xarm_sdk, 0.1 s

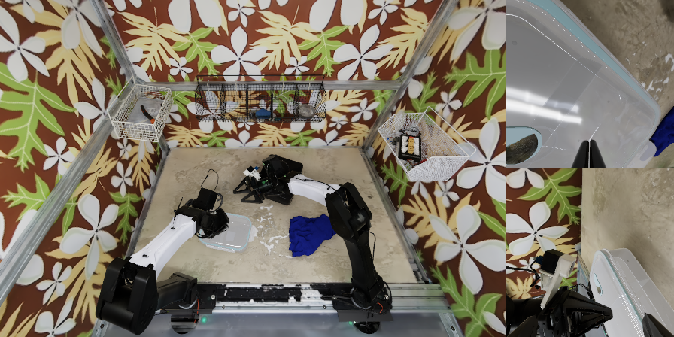R 342 124 133, -21 91 -36, 8 -35 -93, 83. L 233 180 78, 22 -39 -89, 46 -77 45, 0. Camera -104 63 864, 63 1 -78, 0 -100 -1
right.set_servo_cartesian([342.0, 124.4, 132.9, -110.9, 0.3, 13.0])
right.set_gripper_position(771)
left.set_servo_cartesian([233.0, 179.9, 78.3, 153.4, 0.5, 30.6])
left.set_gripper_position(0)

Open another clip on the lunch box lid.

right.set_servo_cartesian([323.7, 120.9, 84.2, -111.6, 2.0, 13.4])
right.set_gripper_position(767)
left.set_servo_cartesian([210.6, 193.4, 63.8, 156.3, 1.8, 30.9])
